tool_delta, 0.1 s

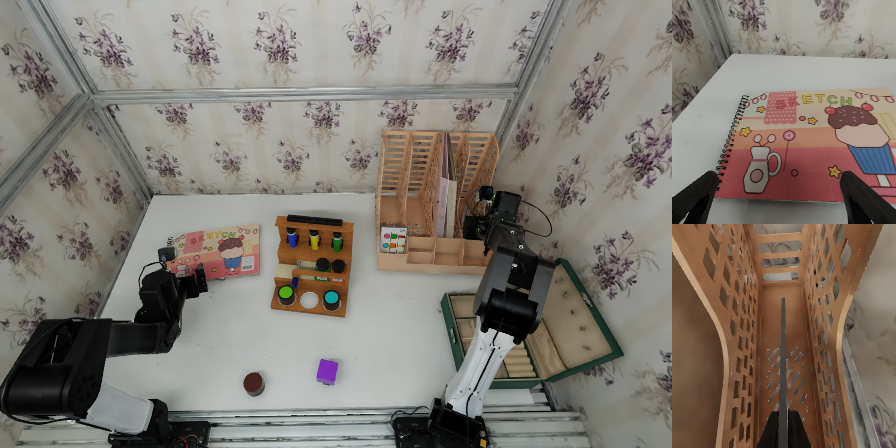R 404 781 652, 7 71 70, 100 0 -10, 4. L -416 780 503, -20 35 92, 98 6 19, 89. Camera 873, 0 76 65, 100 0 0

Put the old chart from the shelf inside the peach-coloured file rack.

R496498501501498500522 L514515493495514529482
